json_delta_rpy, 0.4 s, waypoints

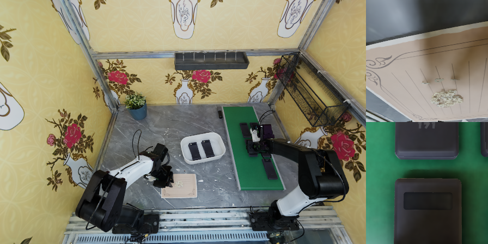R 364 -304 49, 48 -2 -88, -2 -100 1, 47. L 168 154 48, -12 -40 -91, 96 -28 -1, 19. Camera -119 85 871, 64 0 -77, -2 -100 -2

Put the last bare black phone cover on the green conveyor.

{"right": {"position": {"x": 0.6, "y": 1.1, "z": 0.5}, "rotation": {"roll": 0.3, "pitch": -0.4, "yaw": 0.3}, "grip": 0.04}, "left": {"rotation": {"roll": 0.0, "pitch": 0.1, "yaw": 0.0}, "grip": 0.22}}
